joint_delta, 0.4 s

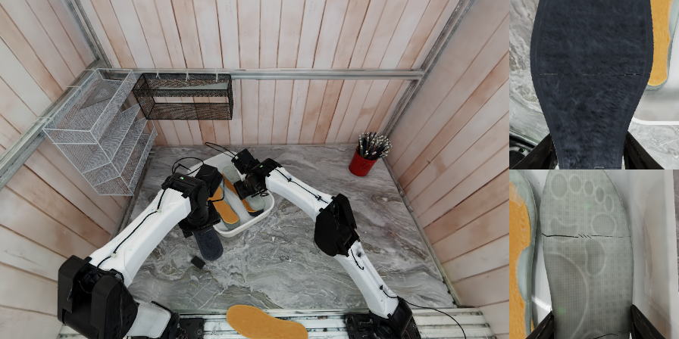R joints 43 146 136 -55 7 11, 453 80 66, 39 21 -90, 50 -87 2, 65. L joints -23 86 74 -74 -9 -51, 260 220 147, 12 11 -99, 47 -88 -4, 62. Camera -51 61 801, 63 -1 -77, -2 -100 0

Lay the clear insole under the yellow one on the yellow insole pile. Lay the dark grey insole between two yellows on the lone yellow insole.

R500497503536498500460 L600486512517508598459
